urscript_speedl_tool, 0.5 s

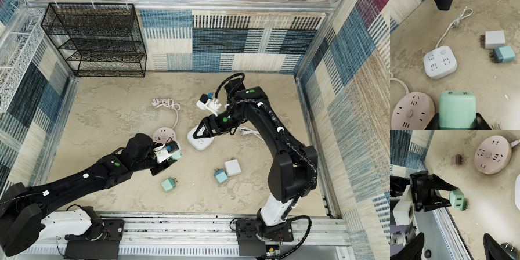R 27 726 381, -76 63 -17, 49 73 48, 67. L -82 811 337, 64 65 42, 39 20 -90, 39. Camera 938, 1 88 48, 100 -1 0

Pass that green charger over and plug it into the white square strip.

speedl(in_tool([0.000, 0.000, 0.000, 0.00, 0.00, 0.00]), a=5) # right
rq_move(65) # right
speedl(in_tool([0.041, -0.009, 0.019, 0.07, 0.20, 0.04]), a=5) # left
rq_move(255) # left
